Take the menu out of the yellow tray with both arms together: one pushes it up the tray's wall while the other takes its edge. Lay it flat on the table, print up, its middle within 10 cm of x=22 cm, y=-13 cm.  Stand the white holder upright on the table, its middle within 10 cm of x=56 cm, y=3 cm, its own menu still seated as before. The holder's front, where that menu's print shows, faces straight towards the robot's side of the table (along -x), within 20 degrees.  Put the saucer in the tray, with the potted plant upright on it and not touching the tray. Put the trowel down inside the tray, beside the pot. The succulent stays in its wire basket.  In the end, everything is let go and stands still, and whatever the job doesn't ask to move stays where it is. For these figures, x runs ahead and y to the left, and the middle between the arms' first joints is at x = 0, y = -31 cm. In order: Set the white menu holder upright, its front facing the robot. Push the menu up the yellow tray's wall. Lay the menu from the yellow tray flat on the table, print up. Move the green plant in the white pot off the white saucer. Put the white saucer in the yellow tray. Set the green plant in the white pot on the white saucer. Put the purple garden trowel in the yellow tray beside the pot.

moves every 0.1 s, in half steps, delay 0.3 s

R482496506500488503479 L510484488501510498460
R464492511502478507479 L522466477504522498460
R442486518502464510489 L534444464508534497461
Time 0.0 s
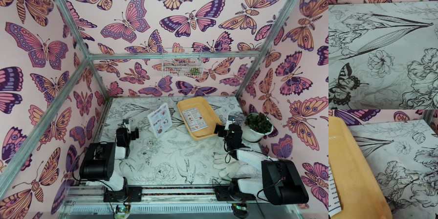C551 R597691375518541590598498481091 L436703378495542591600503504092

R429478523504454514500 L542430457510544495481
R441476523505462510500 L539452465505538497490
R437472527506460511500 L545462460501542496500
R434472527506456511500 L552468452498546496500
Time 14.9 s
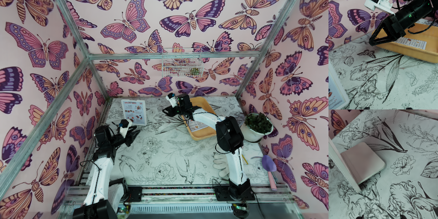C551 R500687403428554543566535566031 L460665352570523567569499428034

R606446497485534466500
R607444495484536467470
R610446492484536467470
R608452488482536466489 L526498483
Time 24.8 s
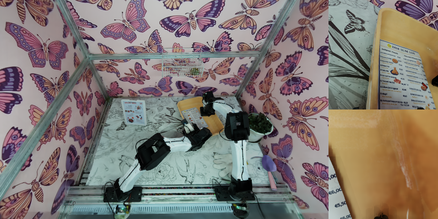C551 R577718416501595532600498504000 L538699379492538592584453526054

R468496485488502495500 L513514501497506497500
R460496482487502497500 L511514499497506497500
R457496479487502497500 L511514499497506497500
R457496476487502499500 L511514499497506497500
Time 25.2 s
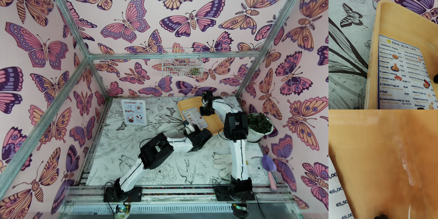C551 R576719416502596529600497503000 L540701380492538592584453526054

R461496474487504502500 L508514499496506499500
R463496473490504505500 L507514498496506499500
R461496472491502508500 L504514498
R458496469491502511500 L503514497
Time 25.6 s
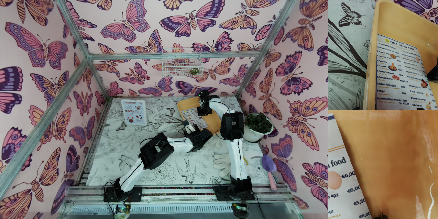C551 R572719415504597525600495503000 L541701380494537593584452525054

R452496467490500512500 L501512498
R446498461490500512500 L497514497
R443498459487498512500 L497512497
R440498456487498512500 L496512499
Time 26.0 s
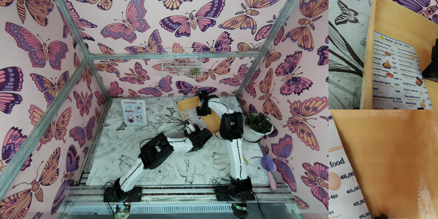C551 R570719415503597524600497501000 L542701380495538592584451524054

R440498453487498512500 L494512498
R439498455485498514500 L494512498
R440498453484498510500 L494512498
R441498452482498508500 L494512498
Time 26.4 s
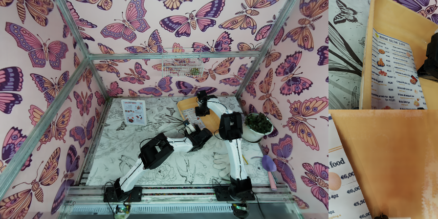C551 R567719414501597523600499501000 L542701380496538592584450524054

R444498454480498504500 L496510499
R449498458482500503500 L500508500
R456498462483500504500 L503506500
R459498462483502504500 L507504501
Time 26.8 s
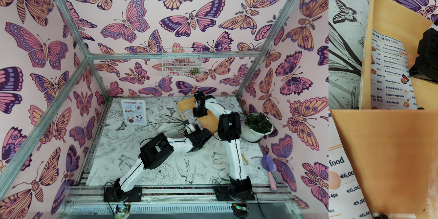C551 R560719410498598519600502502000 L542701380496538593583450524054

R456498462484500510500 L509502502
R453498462485500514500 L509502502
R453498462486500517500 L506502500
R451498462484500518500 L504502501
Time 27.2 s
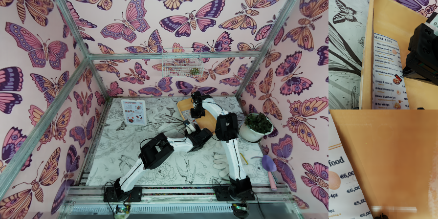C551 R557719408497599515600502502000 L542701380496538592584451524054

R446498461484500521500 L504500501
R448498463484498521500
R451498465486498519500
R454498468487498518500
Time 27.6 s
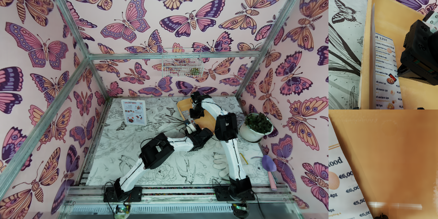C551 R554719407492599512600508501000 L543701380496538592584452524054

R451498468487498521500
R448498468487498524500
R452498469489498519500
R464498471490500512500
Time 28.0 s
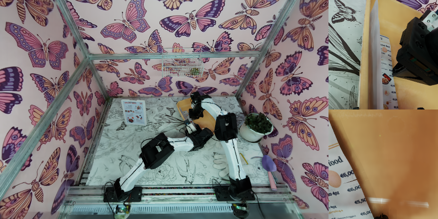C551 R551719405486599509599514501000 L543701381496539592584452524054

R470498474491500508500
R473498476492500506500
R476498476493498505500
R477498478493498505500
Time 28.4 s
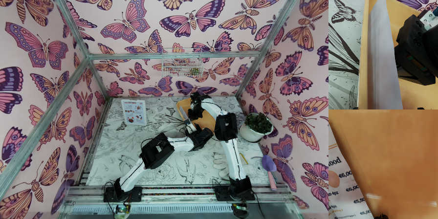C551 R548719404480598507598520501000 L543701381496539592584452524054

R479498479495498503500
R480498480495498503500
R480498480493498502500
R482498481495498503500
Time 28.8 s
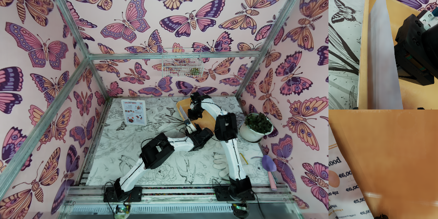C551 R548719404479598506598521501000 L543701381496539592584452524054

R486498485
R497498492
R500498494
R500498494
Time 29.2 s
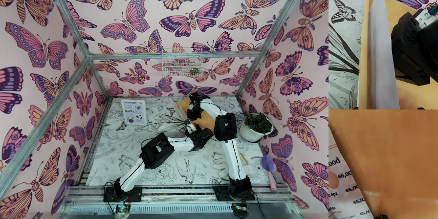C551 R545719402477597505597523501000 L543701381496539592584452524054

R501498496
R501498496
R501498496
R501498496
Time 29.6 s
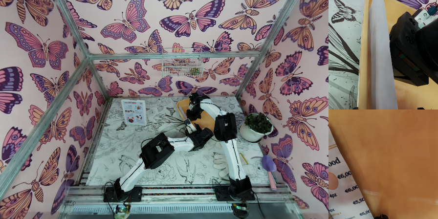C551 R545719402477597505597523501000 L543701381496539592584452524054

R501498496
R501498496
R503498497
R503498497
R503498497 L491494498
R503498497 L483486496
R503498497 L475480492
R503498497 L467476490
R503498497 L470464492
R503498497 L474450496
R503498497 L480444501504496498492
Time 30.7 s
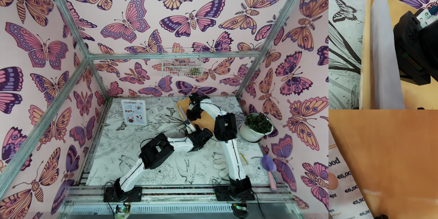C551 R545719402476597504597524501000 L542703379496540592585453524054

R503498497 L482442503505496497492
R503498497 L485440505507496495495
R503498497 L485438505507494495500
L485438505508494497500
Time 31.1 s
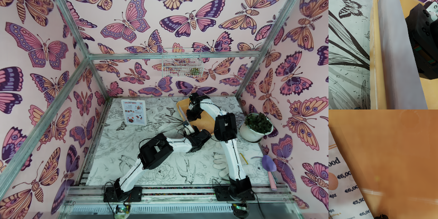C551 R545719402476597504597524501000 L540704378497542591586454524047

L485438505508494497500
L489436506508496494491
L493438508509496492492
L498448506509496492500
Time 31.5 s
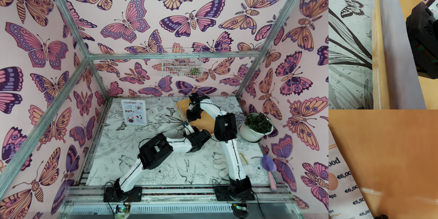C551 R545719401476597504597524501000 L540705378496543590586456525046

R504498501 L500470503508496497500
R503498503 L502492501
R503498503
R503498503 L506502500501500498462
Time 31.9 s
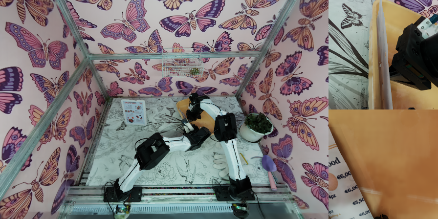C551 R545719401477597504597523501000 L538697379496541591584453525038

R503498503 L507502501501502498462
R503498503 L507504501501502498484
R503498503 L506504500500502500493
R503498503 L503508500500500500493
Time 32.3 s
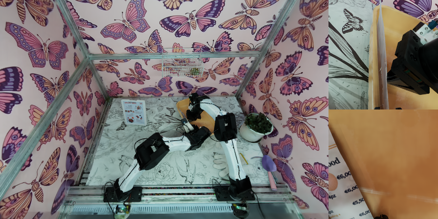C551 R545719401477597504597523501000 L538696379495539592584453525008

R503498503 L501508498499500502493
R503498503 L500508500
L500508500
L500508500
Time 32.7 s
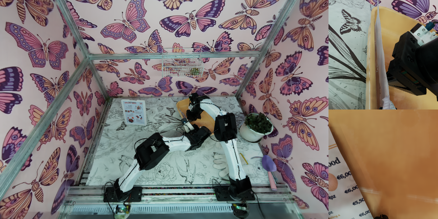C551 R545719401477597503597523501000 L538695379495539592584452525008

L500508500
L500508500
L500508500
L500506500
L500504500
R500498503
R500498506
R500498506
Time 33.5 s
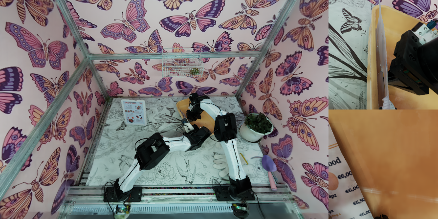C551 R545719400477597503597523501000 L538696379495539592584452525008

R500498506
R498498506
R498498506
R524476513 L494476498
R548454521 L488452495
R570418529506500500500 L481420491494504498493
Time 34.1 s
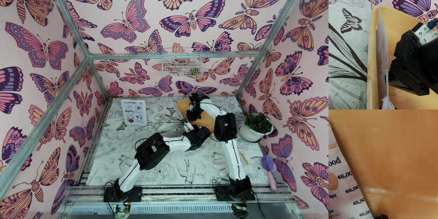C551 R545719400477597503597523501000 L538696379495539592584453525008

R585396539511500502500 L476386485490508494493
R585398521507508501540 L474358478478516489493
R579414494499514502540 L473354474468522485493
R563442467496526502525 L468374467458526487493
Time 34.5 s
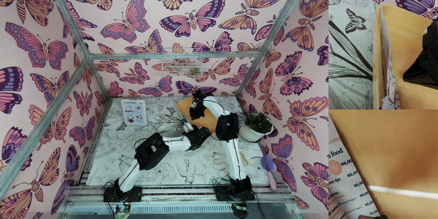C551 R554707404477597505597523499000 L536694378494543590587458526008

R550448458502538504500 L466404457450528494493
R543436460510546506500 L468432443446532498493
R539418486526552507500 L470446431445534500493
R541418501533556505500 L469456417443534498493
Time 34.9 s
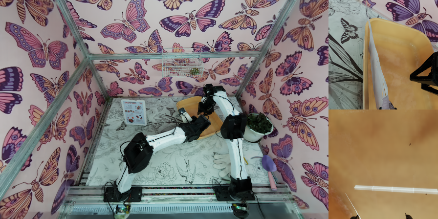C551 R565701400479598501597521488040 L534673376504552585585453524008

R545432497530558505500 L468454412444534497493
R546442495527558505500 L468456403446534495493
R549444495526560504500 L469460396446534495493
R551442496526560504500 L468464393446534495493
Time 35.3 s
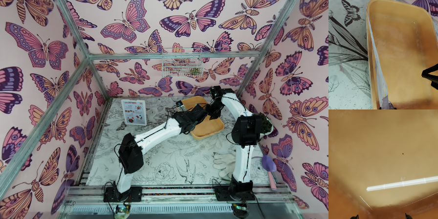C551 R573693389479598508590522462040 L531664369516573567588459524008

R551440494526560504500 L470462392446534492493
R553440491526558504500 L472464399450532494493
R555442489524558503500 L472468404456530493493
R556444488523558504500 L478478428467522495493
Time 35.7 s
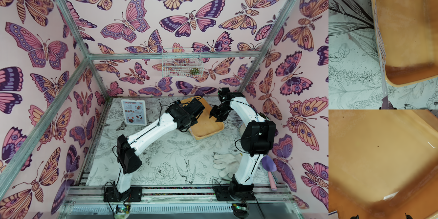C551 R581688382483597517576524439040 L528660357525586544590463522008

R557446486521558503500 L484488449477516496493
R558448485521560503500 L488486468487510497493
R560450483523560501500 L491484479494508495493
R563452483523558501500 L493482486495506493493
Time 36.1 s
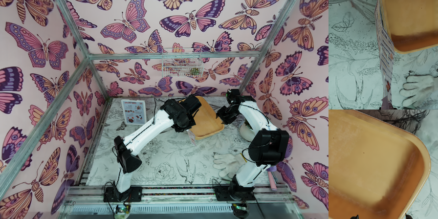C551 R589682376487596525556527422040 L526657348529592526592466519008

R565452483521558500500 L495484488497506495493
R570456484521558500500 L494484489497504495493
R573460484518558500500 L494484492
R574464482518558500500 L497484495
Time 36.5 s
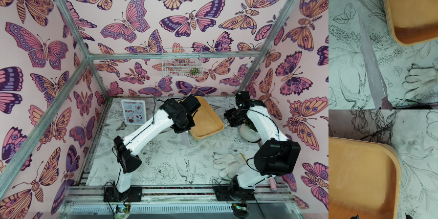C551 R598678370495595531531531410040 L526658346529593523592466518008

R578464483518558500500 L497488497
R578468480517558499500 L498496499
R581470480517556499500 L500500503
R584472480515556497500 L500504503
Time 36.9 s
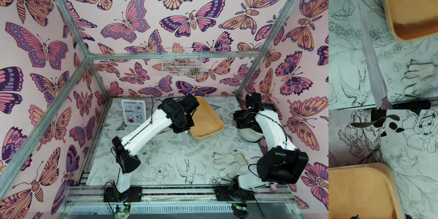C551 R609674364503594534504534406040 L525655345532592522592464517008

R582476481515554497500 L500504503
R562478490514540496500
R553478493514534496500
R549476495514532496500
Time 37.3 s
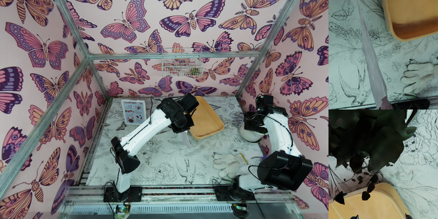C551 R621672360512593534476536410040 L525655345532592522592464517008

R552476495515532495500
R548476497514528493500
R541474501514522493500
R537474503514518493500
